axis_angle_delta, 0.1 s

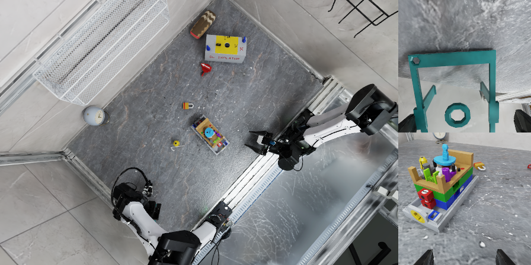R 145 -90 72, 87 37 -32, 39 -92 0, 60. L 254 477 61, -40 43 -81, -77 -64 4, 95. Camera 289 91 928, 5 -5 -100, -73 -68 0

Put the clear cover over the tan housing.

right rotation: 0.87 0.04 -0.49 0.1; gripper: 6.0
left position: 0.5 0.6 -0.2; rotation: 0.21 -0.97 -0.16 2.7; gripper: 9.5
